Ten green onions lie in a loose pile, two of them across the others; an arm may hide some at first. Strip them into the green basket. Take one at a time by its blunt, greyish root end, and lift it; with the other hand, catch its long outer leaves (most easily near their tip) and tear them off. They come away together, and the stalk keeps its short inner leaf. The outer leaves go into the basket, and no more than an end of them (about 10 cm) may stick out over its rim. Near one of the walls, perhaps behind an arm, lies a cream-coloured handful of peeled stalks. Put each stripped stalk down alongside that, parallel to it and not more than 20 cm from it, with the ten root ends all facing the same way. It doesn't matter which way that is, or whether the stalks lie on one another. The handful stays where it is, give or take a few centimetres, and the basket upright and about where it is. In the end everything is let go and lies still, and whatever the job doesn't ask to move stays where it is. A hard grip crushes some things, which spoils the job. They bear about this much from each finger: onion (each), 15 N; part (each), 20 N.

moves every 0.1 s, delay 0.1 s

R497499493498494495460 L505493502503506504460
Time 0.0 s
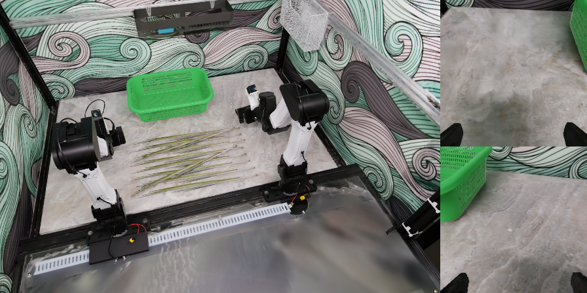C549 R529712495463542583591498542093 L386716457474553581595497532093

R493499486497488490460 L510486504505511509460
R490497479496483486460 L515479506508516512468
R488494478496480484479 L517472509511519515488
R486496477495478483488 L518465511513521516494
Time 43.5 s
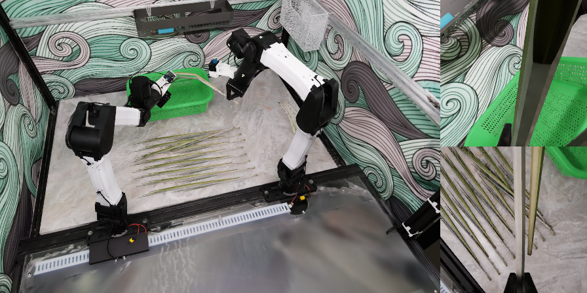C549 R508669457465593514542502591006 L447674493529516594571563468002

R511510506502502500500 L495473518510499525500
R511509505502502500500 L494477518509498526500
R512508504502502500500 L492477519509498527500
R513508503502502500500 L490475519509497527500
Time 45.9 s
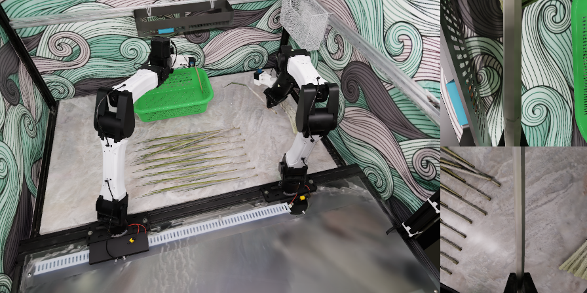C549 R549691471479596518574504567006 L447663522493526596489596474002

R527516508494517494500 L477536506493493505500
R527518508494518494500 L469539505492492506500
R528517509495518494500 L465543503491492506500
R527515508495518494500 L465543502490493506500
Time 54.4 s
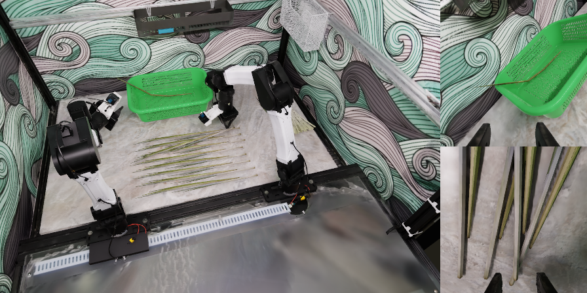C549 R505723475502600500454501589032 L402684468530517594578553466041

hold
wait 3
R501506501
R501511501
R501515502
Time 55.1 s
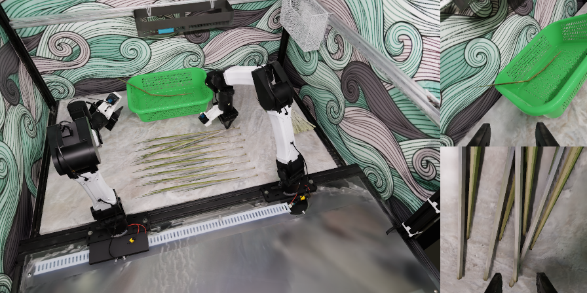C549 R505723475502600500454501589032 L402684468530517594578553466041

R501510502
R500507504501502501500
R500506504
R500507503
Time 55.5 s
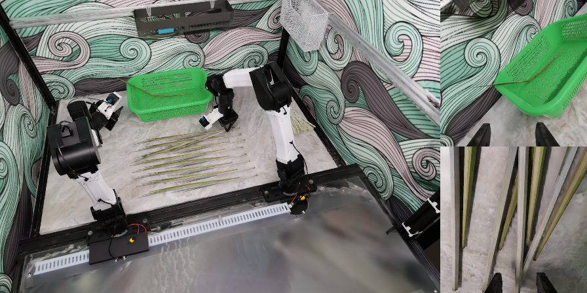C549 R505727475503600500454502589032 L402684468530517594578553466041

R501509503
R501509503
R500507503
R500503503
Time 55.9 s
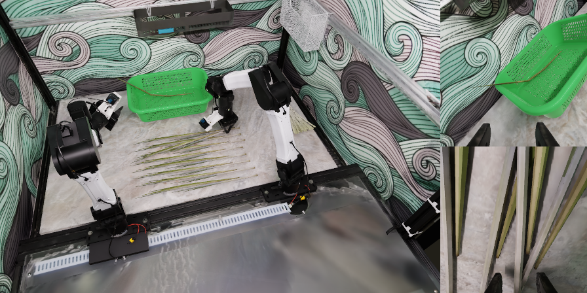C549 R505730475503600500454502589032 L402684468530517594578553466041

R500501502
hold
hold
hold
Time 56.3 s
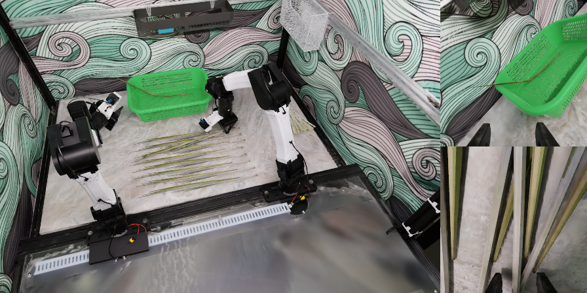C549 R504731476502600500454501589032 L402684468530517594578553466041

hold
hold
hold
hold
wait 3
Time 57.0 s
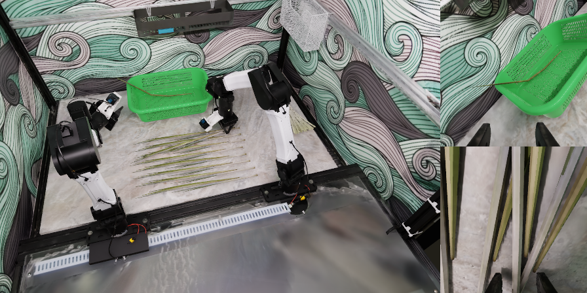C549 R505731476502600500455501589032 L402684468530517594578553466041

R500499500500500500475
R500499500500500500475
R500499500500500500489
R502500498
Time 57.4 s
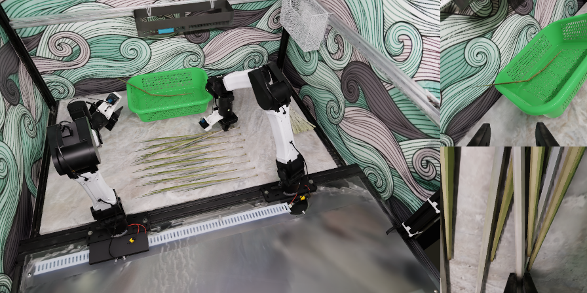C549 R504731476502600501455500589006 L402684468530517594578553466041

R502500498
R502500498
R502500498
R502500498
R501500498
R501500498
R501500498
R501500498
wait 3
R501485499499505502500
R500470499499511505500
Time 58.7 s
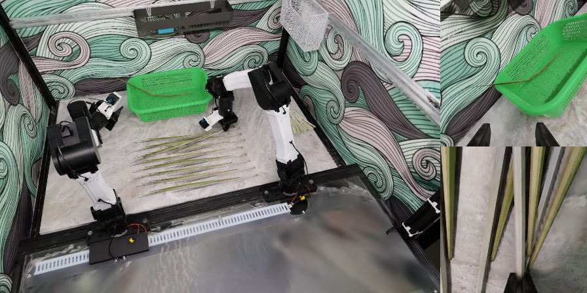C549 R505731476502600500455501589006 L402684468530517594578553466041

R500461499499514507500
R494448505503516511500
R489440508505517514500
R487444508505516514500
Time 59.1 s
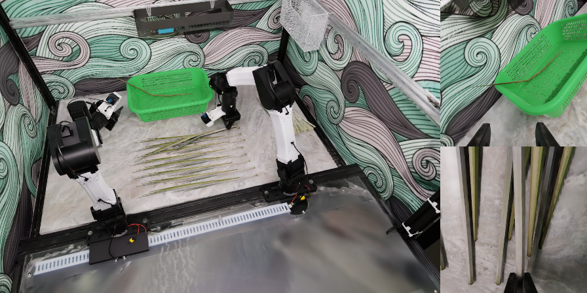C549 R507721474499600496469503595006 L402684468530517594578553466041

R488445503504517514500
R490446499503518513500
R491449498503517513500
R490446496504518514500
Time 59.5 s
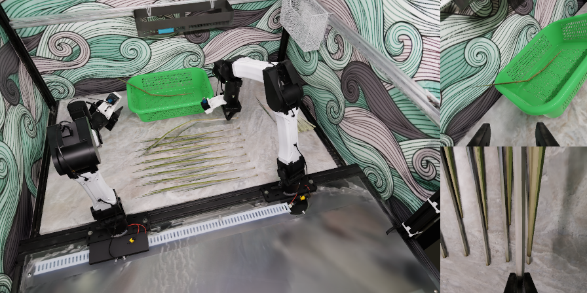C549 R507708473491600497484501599006 L402684468530517594578553466041

R491446493505518514500
R490449492505517514500
R490448490505518514500 L515498502
R490448488505518515500 L529496504
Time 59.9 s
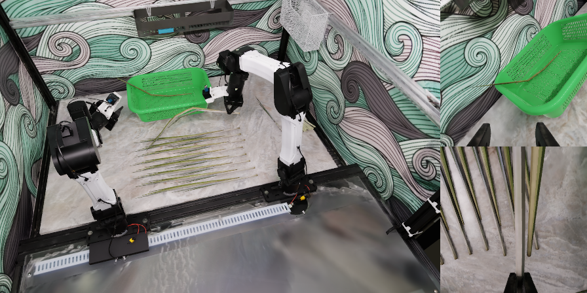C549 R508697470485599500499500600006 L403685468529517594578553466041

R490451488505517514500 L537494505
R489450486505517515500 L537490505
R488449484505518515500 L534488506502497500500
R489452485505517515500 L531490505501496500500
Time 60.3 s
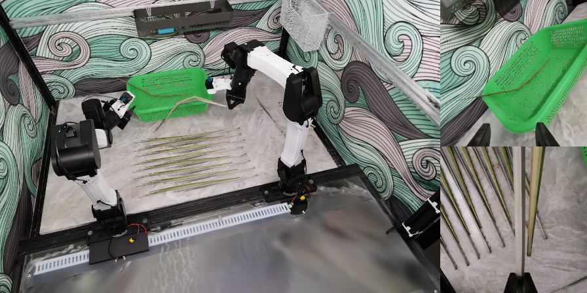C549 R509684463478597504519500598006 L418684470533519593576553462041

R489450485505517515500 L532490505501496499500
R490451485505517515500 L531489506501495499500
R489452487505516515500 L529488506501495499500
R489462492505512513500 L517488505502495499500
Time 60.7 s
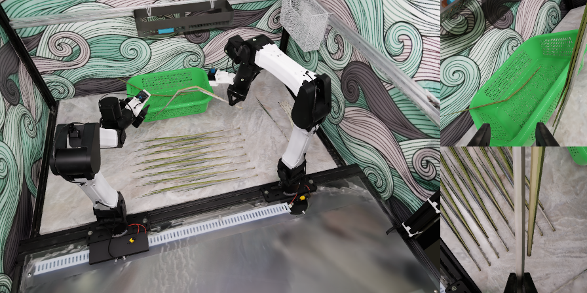C549 R510674456472596509534502594006 L431685471533520592575553461041

R489472499505508511500 L511485506503495499500
R489481504505504509500 L511483507504496499500
R488484506506502508500 L513482508504497499500
R487484507507501508500 L514481508504498499500
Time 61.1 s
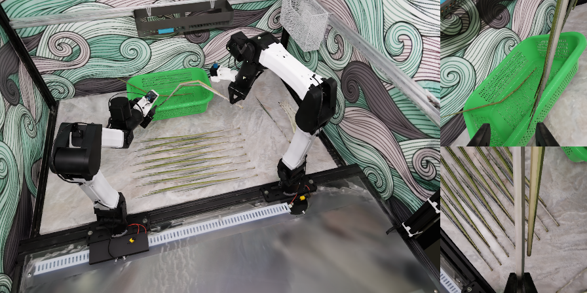C549 R510671454471595509541504591006 L436685471531521593575554462041

R487484507507500508500 L510483508503498498500
R487483508507500508500 L508486507503498498500
R488484508507500508500 L508488506502498498500
R490486507507500507500 L509489506
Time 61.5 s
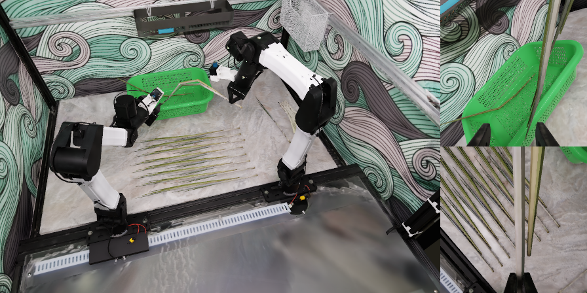C549 R509669455468594511541503591006 L439683471531520593576554463041

R493491505505499505500 L509489507
R496496504503499502500 L507489507503499499500
R498500503 L504490507
R499501502 L502490506
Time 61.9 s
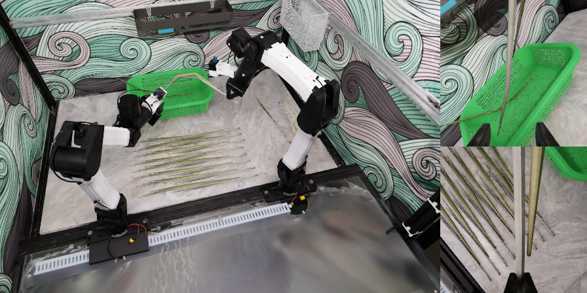C549 R507666456464592516541501591006 L441683472530520593576554464041

R500502501 L501489506503499499500
R500502501 L502488506503499499500
R500503500 L502488505503500499500
R501503501 L502490504
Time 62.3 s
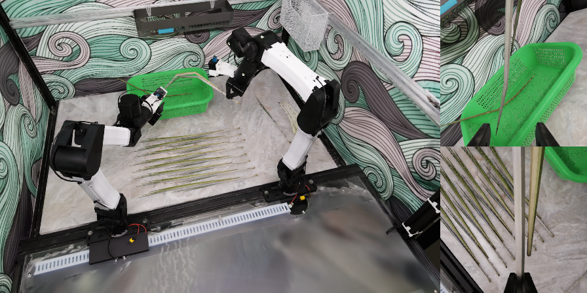C549 R507666456463592516541500591006 L441682472529520593576554465041

R501503500 L501495502
R501503500 L501498501
R501502500
L500498501
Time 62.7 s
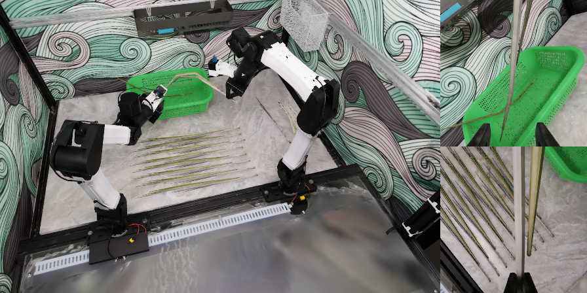C549 R507666456464592516541500591006 L442681473529519594576554465041

L500498500
L500498500
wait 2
L506499514
L511499528
L512500530
L513500531
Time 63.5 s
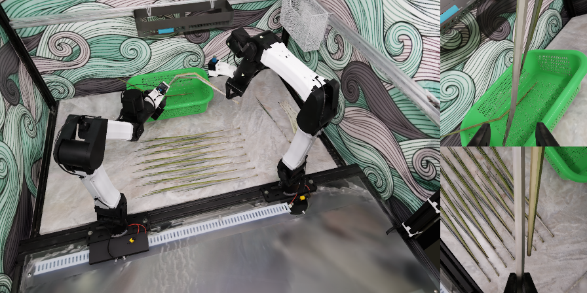C549 R507666456464592516541500591006 L445680480530518593576554465041

L513500532
L512500529
L506502516
L500504504
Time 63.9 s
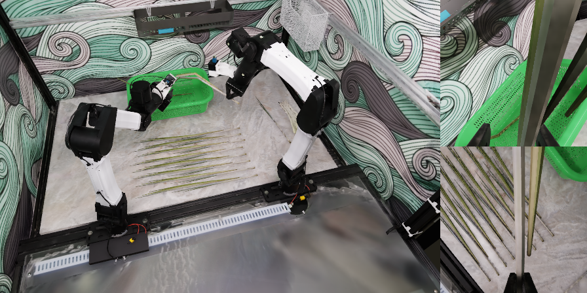C549 R507666456464592516541500591006 L449680489531517594576554465041

L499503500498499500464
L499503499498499500464
L499503500499499500483
L499503499
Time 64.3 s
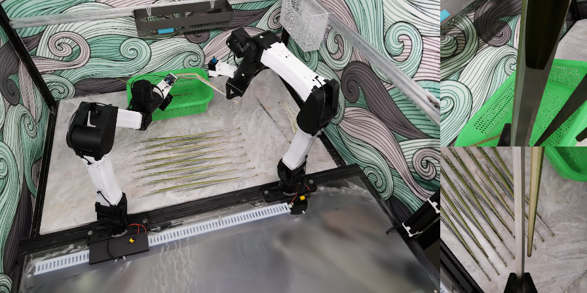C549 R507666456464592516541500591006 L449680489530517594577554466003

L499503499
L499503499
R503504502499501500500 L498493505502500508500
R507508504499502500500 L496483511505500515500
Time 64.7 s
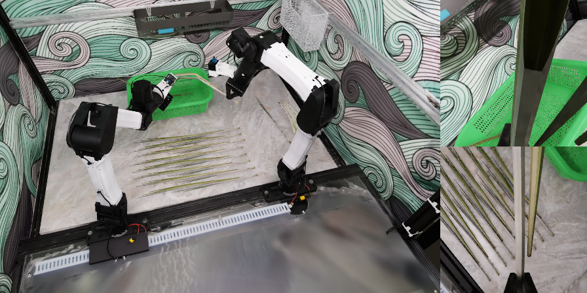C549 R507666456464592516541500591006 L449680490530517594577555466003

R510513506499503499500 L495473517508500521500
R511514507499503500500 L494470519510500525500
R509511507501503501500 L494474518509500527500
R510509507501503501500 L492480518508500528500
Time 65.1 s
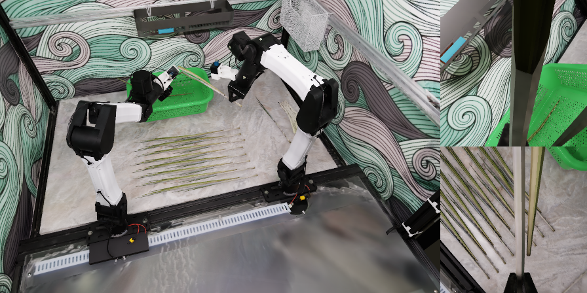C549 R510671457467593514543502590006 L449669494528512595566570472003

R511509505 L490481519507499529500
R512510505500503501500 L488478520508498529500
R513512504 L486475520509497528500
R514513502499503499500 L484473520510497528500
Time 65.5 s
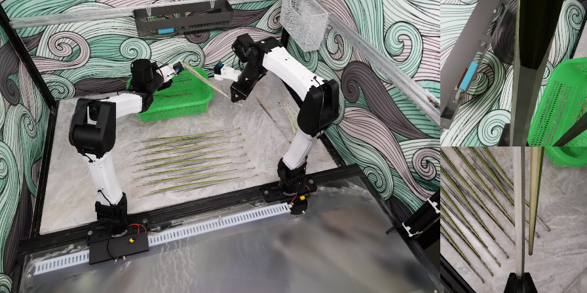C549 R512674461466593516546501589006 L450661500527510596545587478003

R515514500498503498500 L482471521510496527500
R515514500498503498500 L482470522511496527500
R514512503 L488474520509498528500
R513510505501503500500 L492480519508499529500
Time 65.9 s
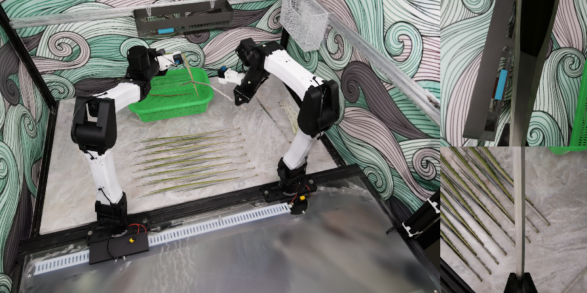C549 R516679461469594514549503587006 L446649506523503597523597492003

R523508506 L498493518502496523500
R533506506503501501500 L503504516496493517500
R542505505503500502500 L508513516492490512500
R529501501502497503500 L508516511492492509500
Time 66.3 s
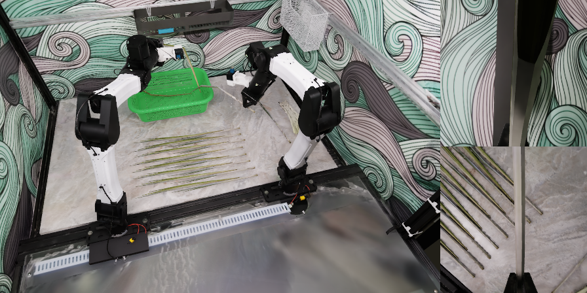C549 R528683464472595516554502584006 L446643512517503599503600497003

R526505502500500502500 L510518512491490508500
R527510503498503501500 L508520515489486508500
R524511501497505500500 L506516515491487507500
R526514504496511499500 L505528515489487508500
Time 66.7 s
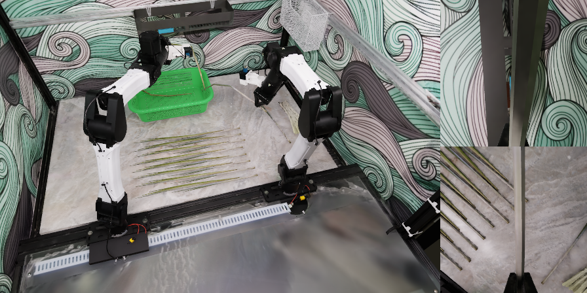C549 R538685466473595518559501581006 L452645516507510599498600490003

R526516507495515498500 L499540516487486509500
R528519510494518497500 L493550518487487509500
R530520513494520496500 L489556516487489509500
R525518512495518496500 L487553511488492508500
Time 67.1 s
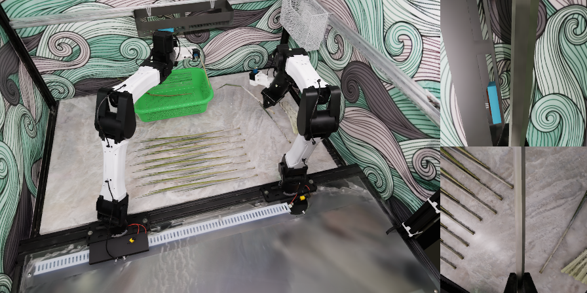C549 R545689468477596517568503573006 L452654521496519598494598481003

R525518511495518496500 L482546509490494508500
R525517511495519496500 L478542508490495507500
R525517511495519496500 L477541507491495507500
R525518510495519496500 L468544507490495507500
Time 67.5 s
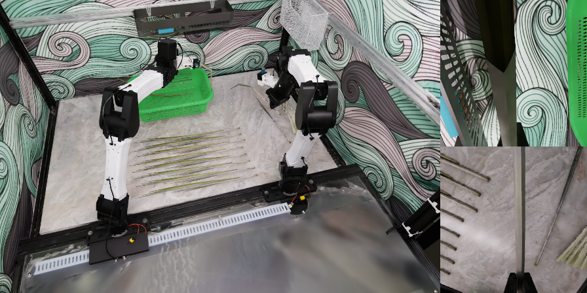C549 R553693472484598515579503561006 L449666523489527596490595472003

R526519510495520496500 L464546505489495508500
R525518509495519496500 L464546503488495507500
R525524507495518496500 L465549502488495507500
R524529504495516496500 L466551501488496507500
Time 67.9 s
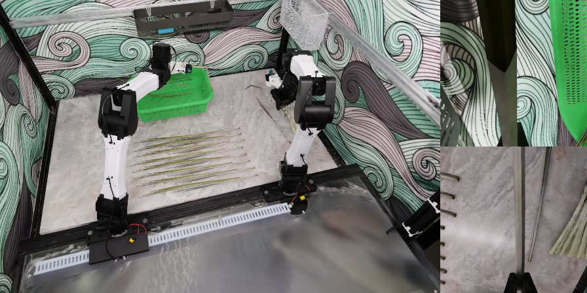C549 R561699475492599512590502544006 L438676525480533592487592464003

R522531502495514496500 L469551500488497507500
R518537497495510497500 L471551499488497507500
R513541494495506497500 L474550498488497507500
R511543490495504497500 L476549498489497507500
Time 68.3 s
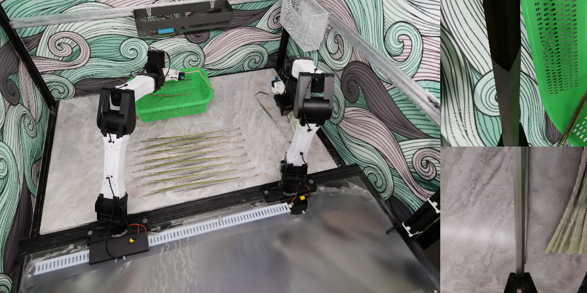C549 R566708475495600508593502536006 L430686526475539589484589457003

R508534494496503498500 L481542497490497506500
R508529496498503498500 L483540497491497505500
R507524497499502498500 L485535497492498505500
R506524494498502498500 L486534496492498504500
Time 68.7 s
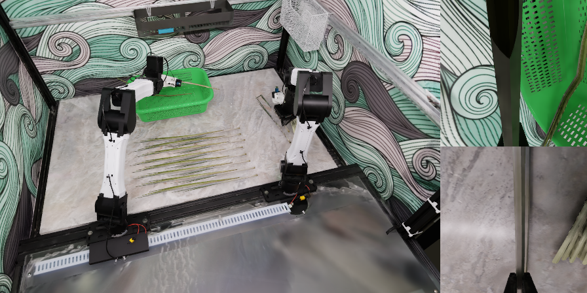C549 R568719472498600504594501534006 L426695526471544585482585450003

R505522494497502499500 L486533496493498504500
R505519494498502499500 L487531496493498504500
R505516495 L488528497494498503500
R505514495498501499500 L489525497495499503500
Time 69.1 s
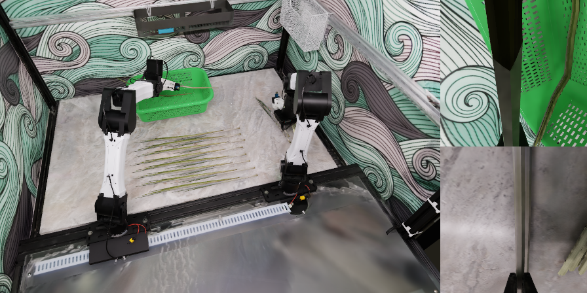C549 R569724471498600502594501534006 L424699525468546583481583447003

R504513495 L490523497495499503500
R504514494497501499500 L490523497495499503500
R504514492497501499500 L490523498495499502500
R503511492497501499500 L491522498495499502500
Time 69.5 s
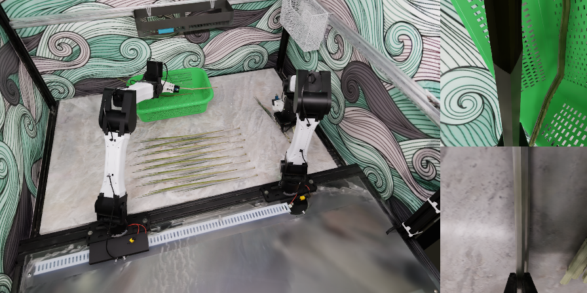C549 R569727471499600502594500534006 L422702525467547582480581445003

R503508493 L492518498496499502500
R503506494 L493515498497499502500
R502506494 L493513498497500502500
R502506494 L494513498497500501500
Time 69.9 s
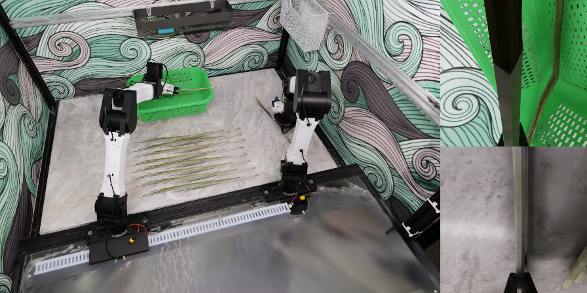C549 R569728471500600502594500534006 L422704525466548581480581444003

R502506493 L494513498497500501500
R502505494 L494513498497500501500
R502502496 L497512498
L499507499
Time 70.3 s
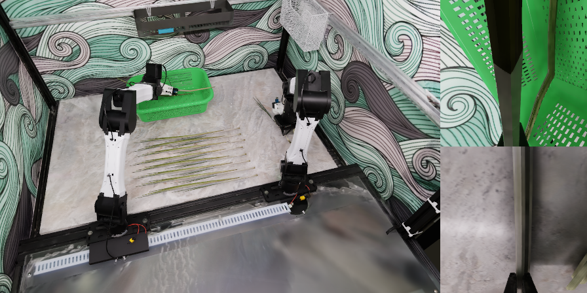C549 R570729469500600500594500533006 L420706525465549580480579443003

L501502500
L502498501
L502497501
L501497501
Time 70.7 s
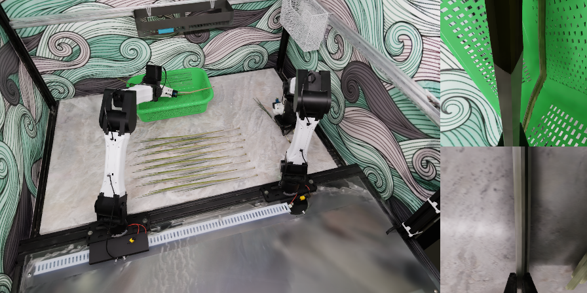C549 R570730469500600499594500533006 L420708524465550579479579442003

L502498501
L501497501
L501497501
L501497501
L501498501
L501498501
L501498501
L501498501
L501498501
L500498500
L500498500
L500498501
L500498500
R500500501500500500513 L500498500501500500528
R500500501500500500513 L500498500501500500528
R500500501500500500508 L500499500500500500516
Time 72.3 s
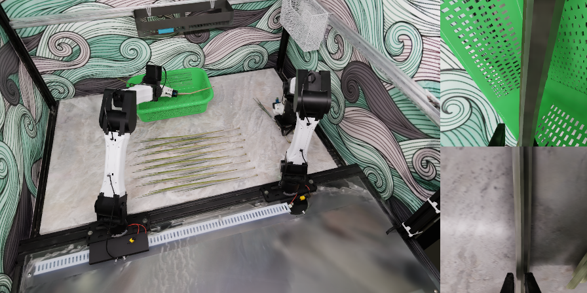C549 R570730469500600499594500533018 L420707525465549580479579442029

hold
hold
hold
R500486501500492500500 L504488491502501493500
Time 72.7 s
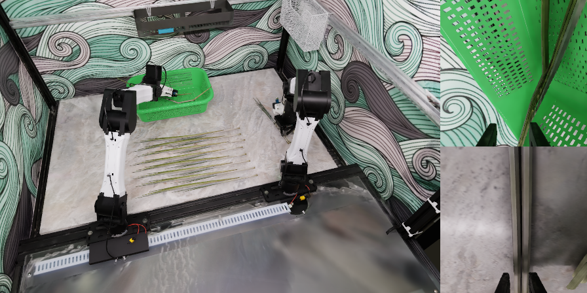C549 R570730469500600499594501533018 L420707525465549580479579442030

R500472501500485500500 L507477482504502485500
R494462503501479500500 L510465474506502479500
R487458503502475500500 L510448474509502475500
R475467502501474500514 L509440476511501473500
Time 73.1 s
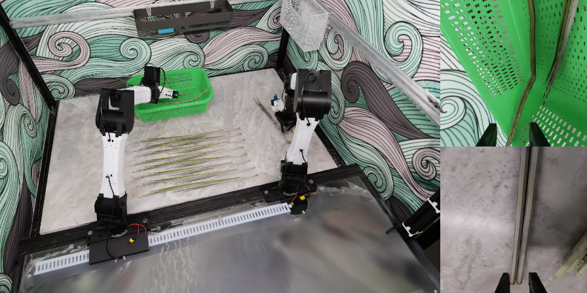C549 R569722471500600499589501546018 L423703518475552581490582444030

R465477501500472500514 L507445476510501472500
R460488501499473499508 L502459470507502472512
R460493503499474499500 L498470465506503472512
R460497506500475499500 L491481461505503472507
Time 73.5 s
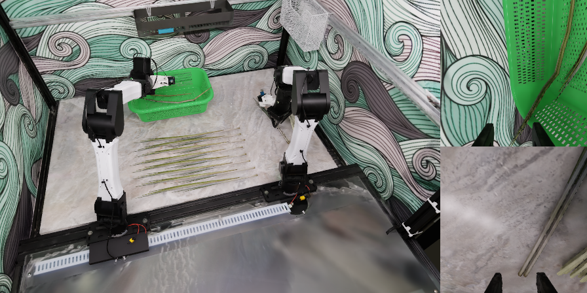C549 R557717472501600499571500570032 L423689510489550586511587451041

R461499507500475499500 L488483460507503471500
R461500507500475500500 L487484461510503471500
R460499508500475500500 L488484462511504471500
R460499509500475500500 L489484464512505471500
